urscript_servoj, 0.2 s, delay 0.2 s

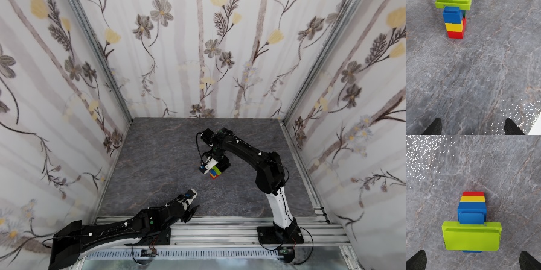R joints 41 125 114 -80 0 -87, 315 -25 102, -2 -2 -100, 78 62 -3, 87. L joints -68 36 4 -3 -20 -14, 136 102 60, 58 -60 -54, -72 -69 0, 60. Camera -125 67 899, 63 -2 -77, -1 -100 1
servoj([0.7193, 2.1856, 1.9965, -1.3987, 0.0032, -1.5243]) # right
rq_move(21) # right
servoj([-1.1914, 0.6329, 0.0681, -0.0479, -0.3407, -0.2463]) # left
rq_move(94) # left

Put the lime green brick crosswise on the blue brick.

servoj([0.7183, 2.0581, 1.9031, -1.4113, 0.0034, -1.5247]) # right
rq_move(20) # right
rq_move(93) # left
